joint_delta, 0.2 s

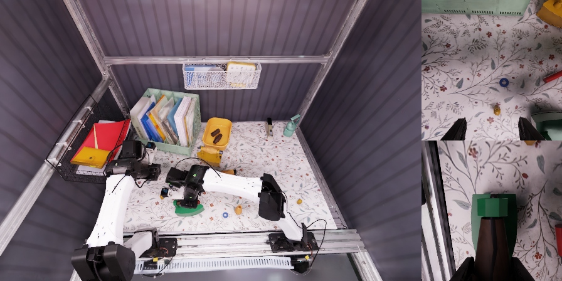R joints 70 127 117 -68 -4 -16, 155 153 117, -1 23 -97, 100 -7 -3, 33. L joints 5 65 64 -61 7 16, 268 302 203, 46 -10 -88, -22 -98 -1, 51. Camera -118 57 883, 63 -2 -78, -4 -100 0

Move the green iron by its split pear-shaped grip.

R493449490485503523490 L500500500500500500501
